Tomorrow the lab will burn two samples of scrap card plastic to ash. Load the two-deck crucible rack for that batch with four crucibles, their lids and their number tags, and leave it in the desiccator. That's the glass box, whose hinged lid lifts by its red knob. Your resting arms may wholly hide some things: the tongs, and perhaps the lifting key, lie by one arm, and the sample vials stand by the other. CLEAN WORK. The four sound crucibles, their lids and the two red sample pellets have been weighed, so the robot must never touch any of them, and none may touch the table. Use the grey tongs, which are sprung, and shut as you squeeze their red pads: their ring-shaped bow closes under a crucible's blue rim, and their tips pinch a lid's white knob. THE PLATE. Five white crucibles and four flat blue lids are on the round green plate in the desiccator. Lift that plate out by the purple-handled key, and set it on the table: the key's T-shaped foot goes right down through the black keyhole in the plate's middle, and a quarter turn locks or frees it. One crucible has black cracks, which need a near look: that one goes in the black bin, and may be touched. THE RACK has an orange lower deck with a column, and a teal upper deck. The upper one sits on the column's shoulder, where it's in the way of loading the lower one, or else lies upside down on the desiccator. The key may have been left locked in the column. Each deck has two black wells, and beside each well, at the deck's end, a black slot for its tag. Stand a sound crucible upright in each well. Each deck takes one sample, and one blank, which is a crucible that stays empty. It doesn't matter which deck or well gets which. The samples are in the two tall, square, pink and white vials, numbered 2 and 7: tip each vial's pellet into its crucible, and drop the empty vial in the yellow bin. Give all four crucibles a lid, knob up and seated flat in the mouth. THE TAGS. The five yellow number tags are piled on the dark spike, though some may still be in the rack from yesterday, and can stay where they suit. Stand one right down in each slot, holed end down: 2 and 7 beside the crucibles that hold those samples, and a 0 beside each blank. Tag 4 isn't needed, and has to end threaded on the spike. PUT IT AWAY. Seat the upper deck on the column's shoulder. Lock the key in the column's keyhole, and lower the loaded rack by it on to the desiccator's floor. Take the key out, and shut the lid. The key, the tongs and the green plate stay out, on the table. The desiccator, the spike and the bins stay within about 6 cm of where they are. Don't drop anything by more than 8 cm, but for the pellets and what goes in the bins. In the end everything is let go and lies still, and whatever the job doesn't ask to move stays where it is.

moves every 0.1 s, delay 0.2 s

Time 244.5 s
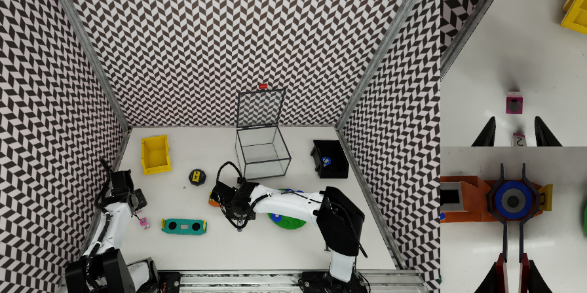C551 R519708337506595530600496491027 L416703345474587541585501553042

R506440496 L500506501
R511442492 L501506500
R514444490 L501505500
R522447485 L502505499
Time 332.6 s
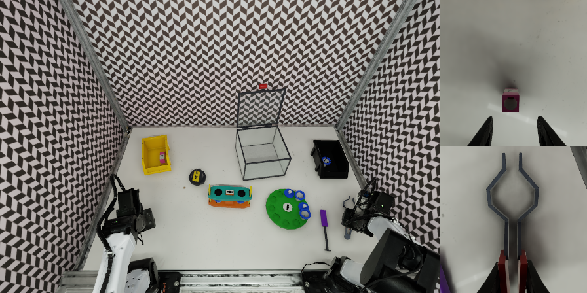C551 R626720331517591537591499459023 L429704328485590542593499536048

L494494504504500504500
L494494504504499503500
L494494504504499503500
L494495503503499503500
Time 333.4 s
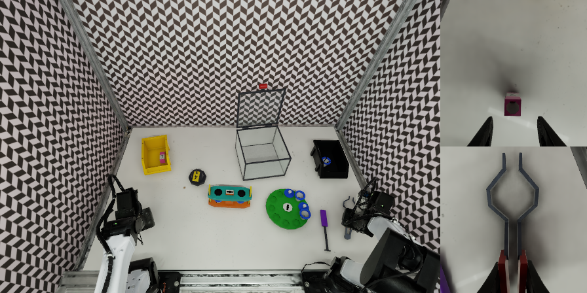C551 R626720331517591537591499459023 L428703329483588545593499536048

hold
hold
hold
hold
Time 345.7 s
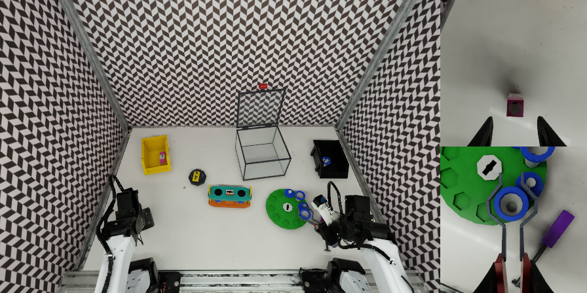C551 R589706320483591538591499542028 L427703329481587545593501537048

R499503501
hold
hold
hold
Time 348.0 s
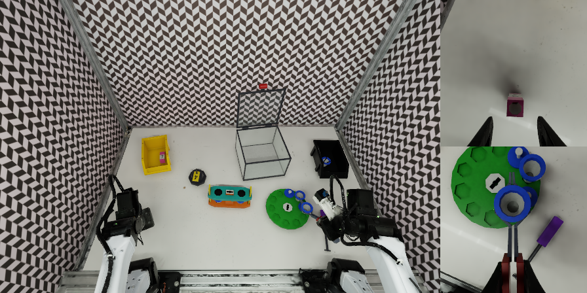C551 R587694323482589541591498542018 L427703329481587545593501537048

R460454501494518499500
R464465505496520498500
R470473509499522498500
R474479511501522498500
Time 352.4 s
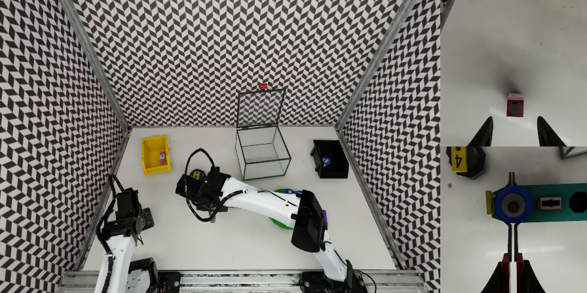C551 R495692339504593537600499491018 L427703329481587545593501537048

R503490502504500499500
R502491502
R501492502
R500494501
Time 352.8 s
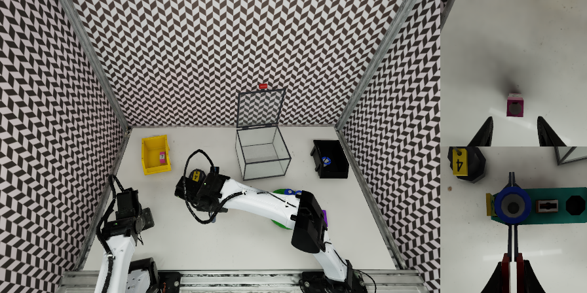C551 R495691340506591541600498491018 L427703329481587545593501537048

R499496500
R499498500
hold
hold
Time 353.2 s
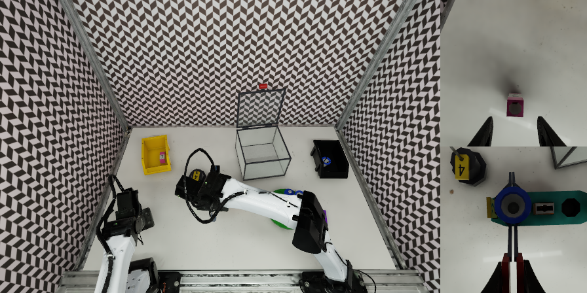C551 R496689340506590542600498491018 L427703329481587545593501537048

hold
R500503500
R502505500
R504508500
R506511499
R504512500
R502511501
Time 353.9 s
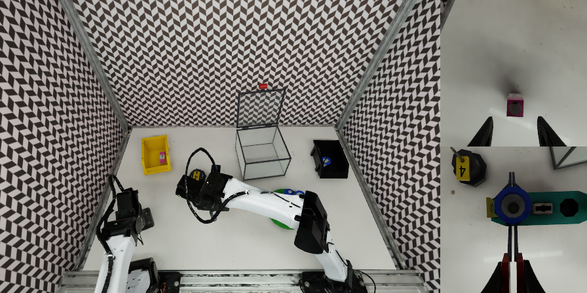C551 R496689340505590543600499491018 L427703329481587545593501537048

R501510501
R502510501
R503510500
R503508500
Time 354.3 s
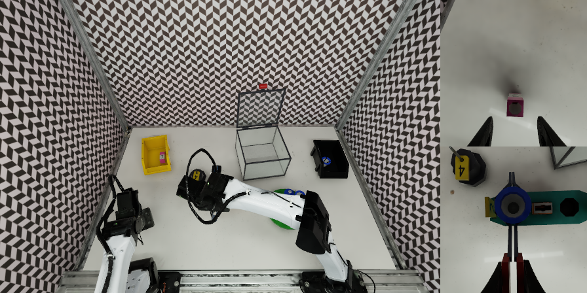C551 R497689340505590543600499491018 L427703329481587545593501537048

R501505501
R500502501
hold
R500502499
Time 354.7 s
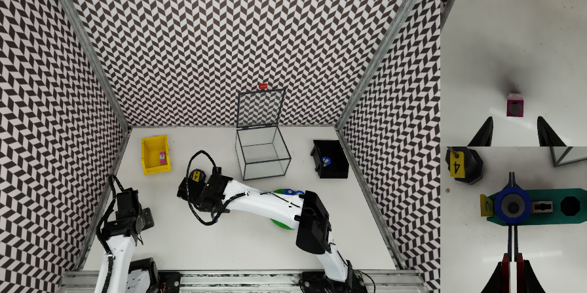C551 R497691340506590542600498491018 L427703329481587545593501537048

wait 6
R500505500
R500508500
R500510500
R499510500
R498507501
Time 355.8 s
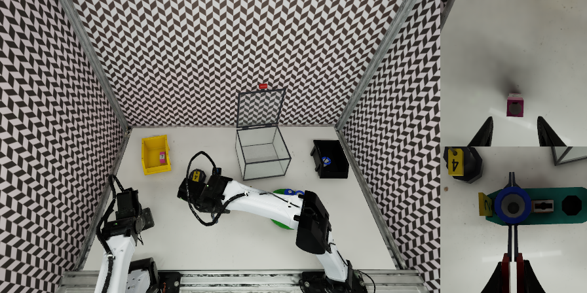C551 R497692339506591542600497491018 L427703329481587545593501537048

R498506501
R498506501
R498506500
R498503500
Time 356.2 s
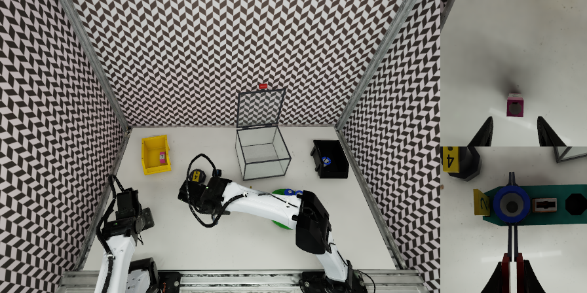C551 R497695339506591542600497491018 L427703329481587545593501537048

R498500501
hold
hold
hold
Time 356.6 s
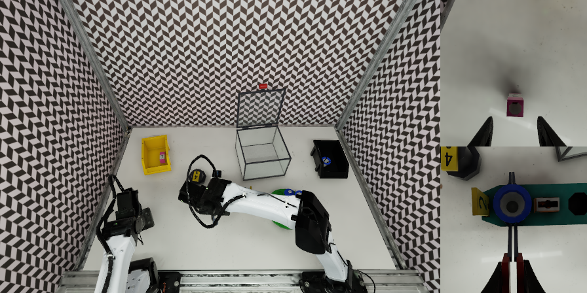C551 R497696339506591542600498491018 L427703329481587545593501537048

R500500500500501501509
R500500500500501501509
R500500500500501500505
hold
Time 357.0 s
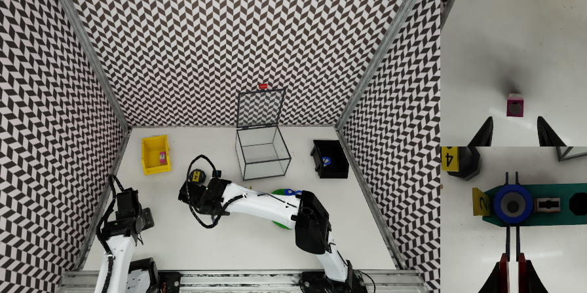C551 R497696339506591542600498491024 L427703329481587545593501537048

hold
hold
R499489501
R499479501
R498471501
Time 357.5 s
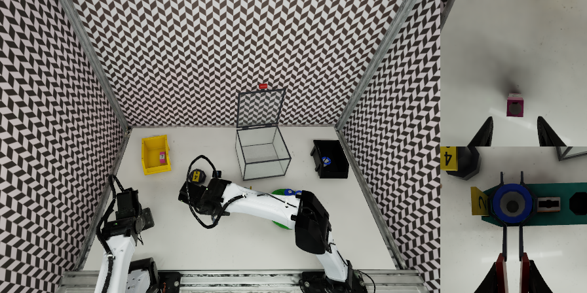C551 R497696339506591542600498491027 L427703329481587545593501537048

R500469500
R509460499499502498500
R518451498498504497500
R535452498498505496500
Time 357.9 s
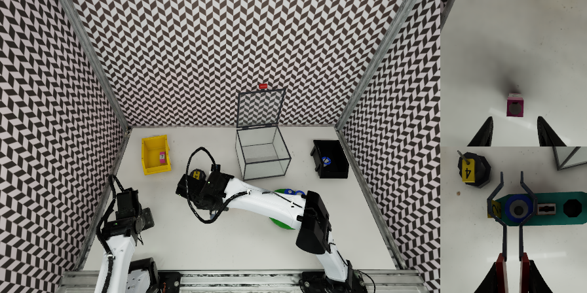C551 R495686340502590543600502491027 L427703329481587545593501537048

R551460498497506494500
R561478497496506491500
R560481497497505494500
R555485496498504497500
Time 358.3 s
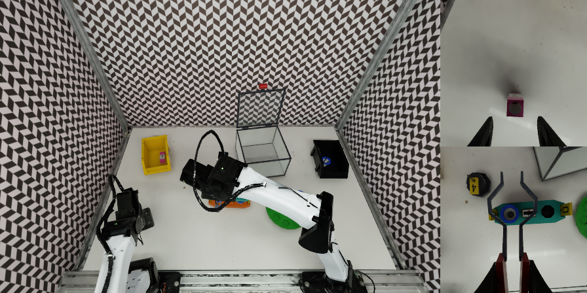C551 R503670341503590543599503487027 L427703329481587545593501537048

R536491497
R532498498499500499495
R533504499499500498495
R541506499
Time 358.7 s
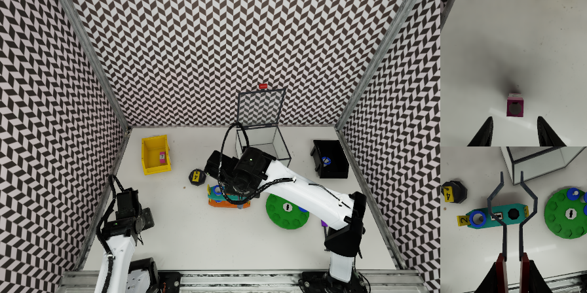C551 R520664340508591541598500480026 L427703329481587545593501537048

R530501502
R529501502
R530505502501499502500
R537511501
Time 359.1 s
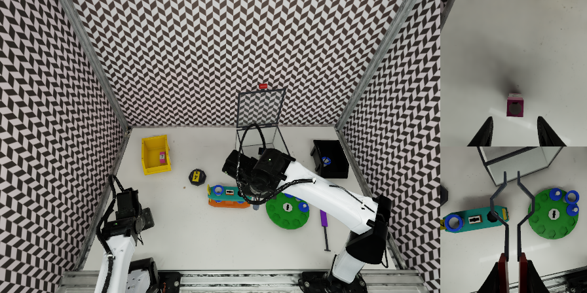C551 R532666339511591540598497478024 L427703329481587545593501537048

R527506503
R525507503
R526512503501498501500
R534518502
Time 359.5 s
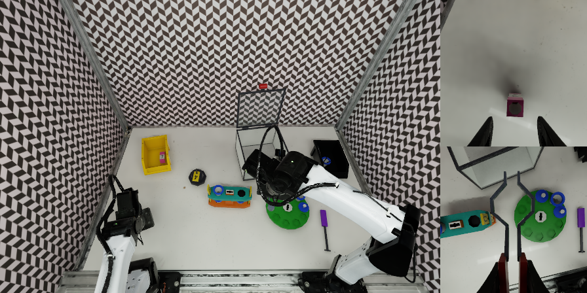C551 R544667339512591540597498476024 L427703329481587545593501537048

R525512503
R522512504501497501500
R523517504501497501500
R530524503
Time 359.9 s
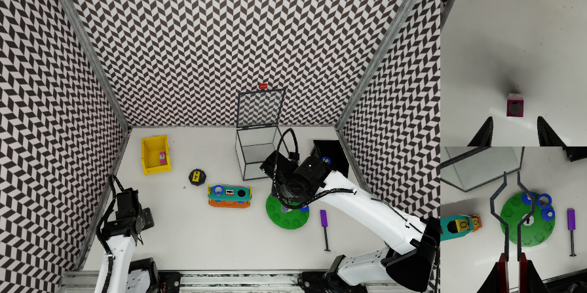C551 R555672339512591539597498474024 L427703329481587545593501537048

R523517504
R518517505502497501500
R518522505502496501500
R524530504501497501500
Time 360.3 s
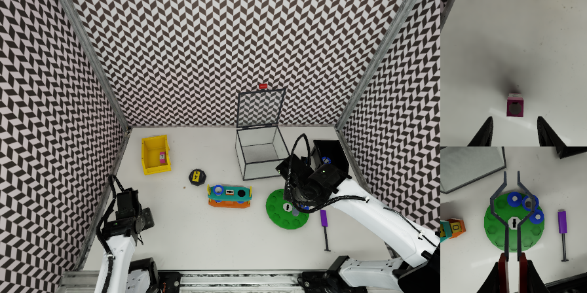C551 R566678339513591538596497473024 L427703329481587545593501537048

R518522505501497501500
R509522507502496502500
R504525508502495502500
R505530506501496502500
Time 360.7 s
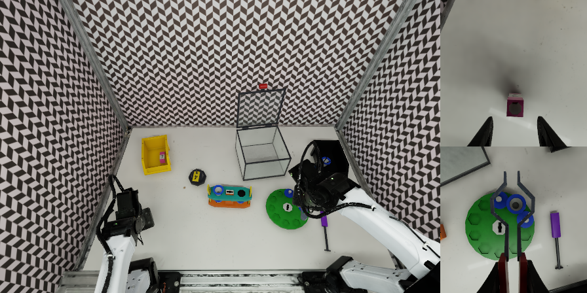C551 R574686338514592538596497471023 L427703329481587545593501537048

R505526506502497501500
R501518507503497502500
R498514508504497502500
R497512507503497502500
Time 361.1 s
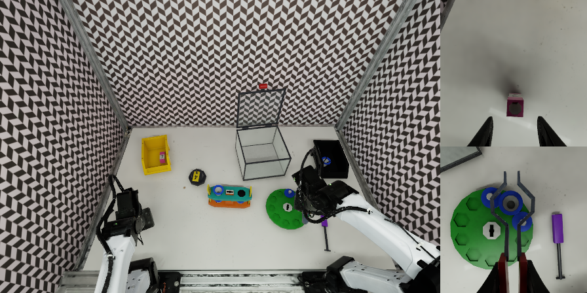C551 R577695338514592537596497473023 L427703329481587545593501537048

R497512506502498502500
R497509505502498501500
R497509505
R497510504
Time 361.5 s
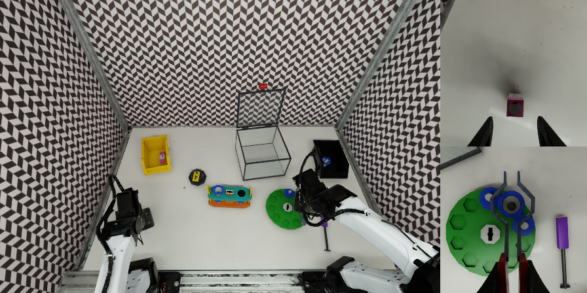C551 R577698338512592538597498474023 L427703329481587545593501537048

R498512503
R498512503
R498509503500498500505
R498506503500498500505
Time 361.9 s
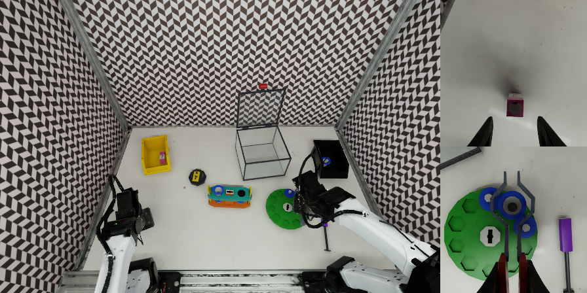C551 R577700339512591539597499474023 L427703329481587545593501537048

R498505502
R498505502
R499506501
R499506501
